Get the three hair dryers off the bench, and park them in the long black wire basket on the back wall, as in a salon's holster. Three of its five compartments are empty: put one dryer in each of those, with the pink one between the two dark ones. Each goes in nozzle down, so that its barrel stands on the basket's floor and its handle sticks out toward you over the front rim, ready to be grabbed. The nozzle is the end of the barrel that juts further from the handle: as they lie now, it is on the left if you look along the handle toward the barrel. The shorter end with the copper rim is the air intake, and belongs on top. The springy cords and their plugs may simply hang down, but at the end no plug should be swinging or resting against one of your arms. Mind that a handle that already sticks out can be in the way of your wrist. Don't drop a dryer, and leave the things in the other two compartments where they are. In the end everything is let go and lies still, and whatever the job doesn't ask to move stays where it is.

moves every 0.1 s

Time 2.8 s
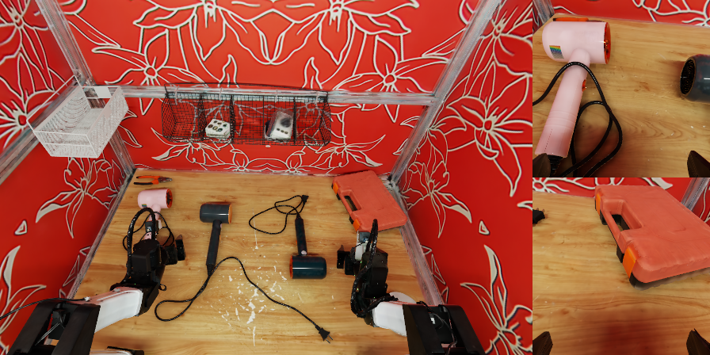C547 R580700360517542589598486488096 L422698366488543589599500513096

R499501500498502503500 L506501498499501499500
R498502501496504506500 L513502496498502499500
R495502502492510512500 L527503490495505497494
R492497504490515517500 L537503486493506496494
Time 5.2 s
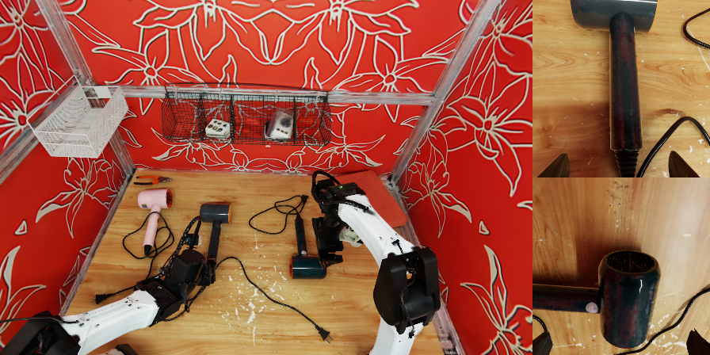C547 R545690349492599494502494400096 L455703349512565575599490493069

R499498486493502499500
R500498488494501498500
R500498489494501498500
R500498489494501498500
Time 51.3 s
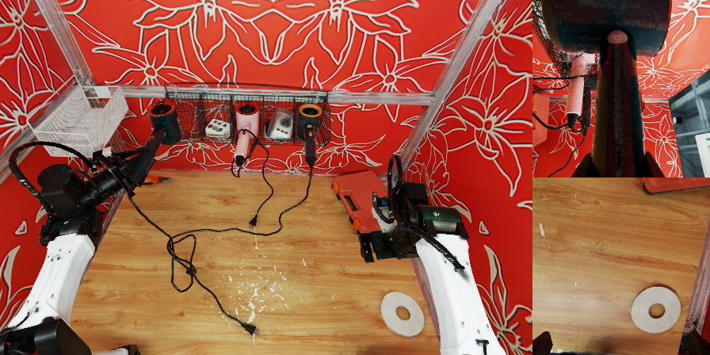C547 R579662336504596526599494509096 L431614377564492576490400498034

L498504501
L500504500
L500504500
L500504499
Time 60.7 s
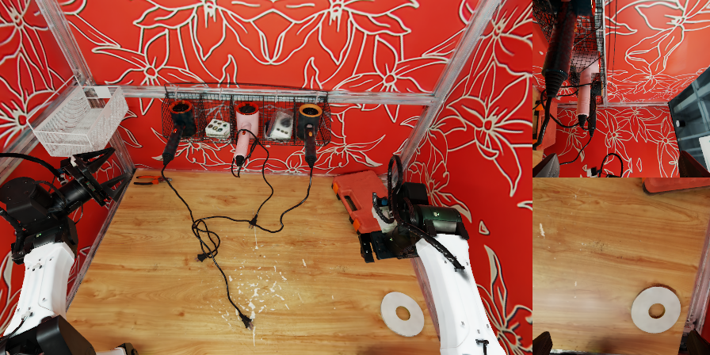C547 R579662336504596526599494509096 L415615370562493578494400496084

hold
hold
hold
hold
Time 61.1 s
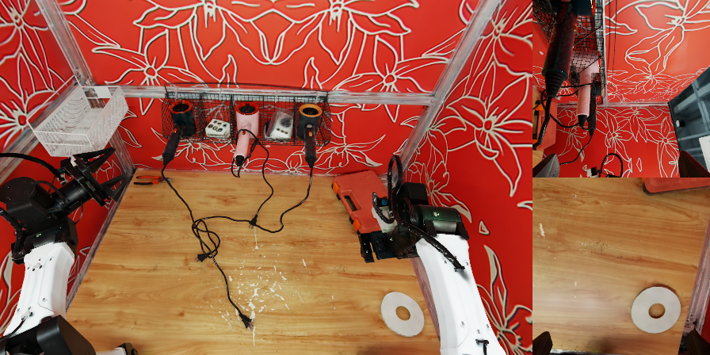C547 R579662336504596526599494509096 L415615370562493578494400496084

hold
hold
hold
hold
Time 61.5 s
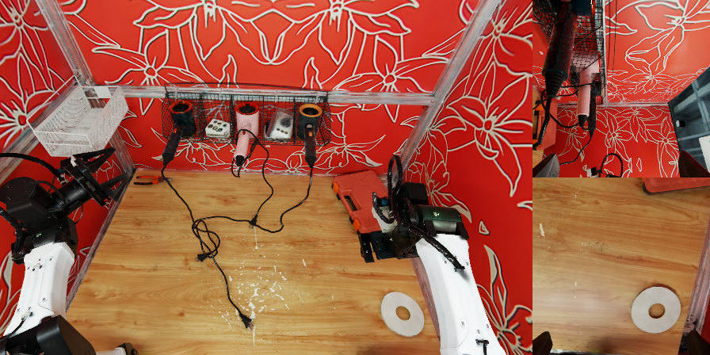C547 R579662336504596526599494509096 L415615370562493578494400496084

done
